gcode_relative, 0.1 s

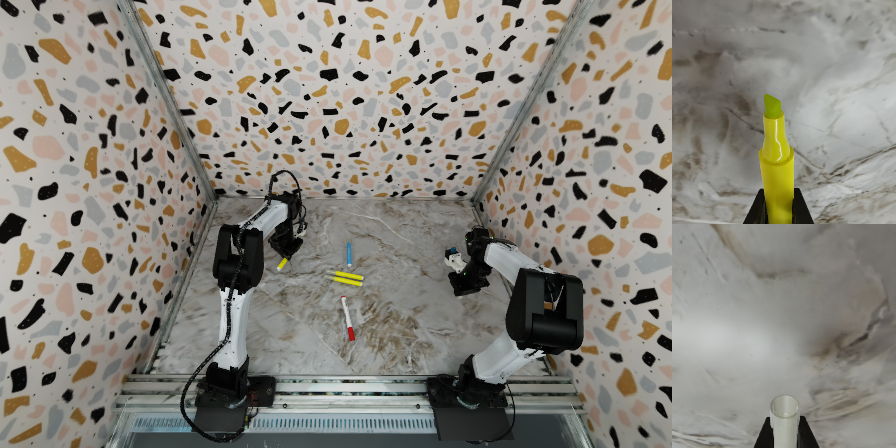R 273 -351 58, 0 0 -100, 23 -97 0, 14. L 412 214 47, -8 4 -100, -46 -89 0, 14. Camera -133 53 875, 64 -1 -77, 0 -100 1

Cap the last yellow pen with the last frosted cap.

T1 G91 G1 X7.4 Y16.7 Z1.1 A-2.9 B-1.3 C7.0 S0.0
T2 G91 G1 X-7.1 Y-9.5 Z0.3 A-1.5 B1.0 C-1.2 S0.0
